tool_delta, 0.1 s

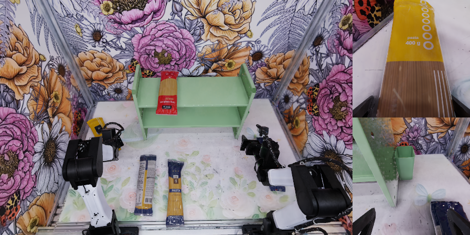R 368 784 530, 6 31 95, 100 1 -7, 94. L -372 881 561, -45 65 62, 81 0 58, 94. Camera 894, 0 77 64, 100 0 0

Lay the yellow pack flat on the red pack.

R500500500 L506502501500501499501
